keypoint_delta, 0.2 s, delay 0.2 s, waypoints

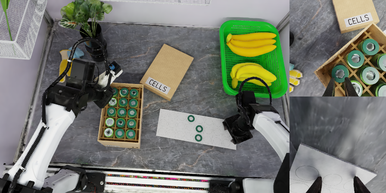R 359 883 154, -1 100 -9, 36 -8 -93, 49. L -125 715 285, 35 84 40, 71 4 -70, 17. Camera 901, 0 94 34, 100 0 0

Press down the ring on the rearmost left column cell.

R500502498498501501500498493 L504512508504503488498504495
